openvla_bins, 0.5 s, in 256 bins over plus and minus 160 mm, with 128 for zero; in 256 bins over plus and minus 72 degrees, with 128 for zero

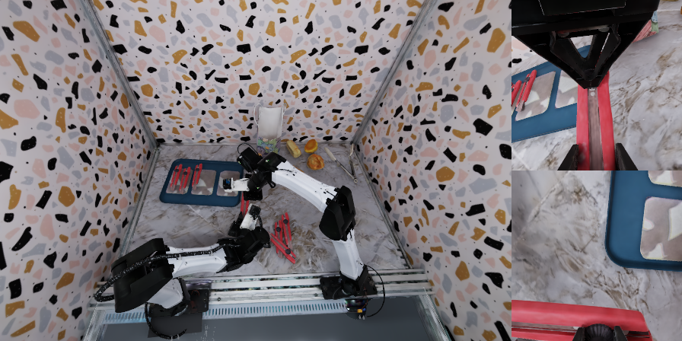R -39 104 852, -36 52 77, -4 -83 55, 21. L -46 173 820, -5 -52 85, 91 32 25, 28. Camera 882, 3 -62 -79

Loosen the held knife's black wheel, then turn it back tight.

128 127 129 93 178 202 43 128 128 128 128 128 128 0
